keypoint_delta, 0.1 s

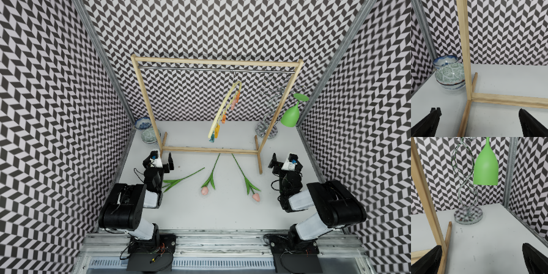R 396 751 467, 25 6 97, 97 0 -25, 94. L -232 758 483, -6 11 99, 100 1 6, 94. Camera 902, 0 78 62, 100 0 0

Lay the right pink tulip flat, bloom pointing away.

R498500500503506498494505503 L497500505496500498507500501
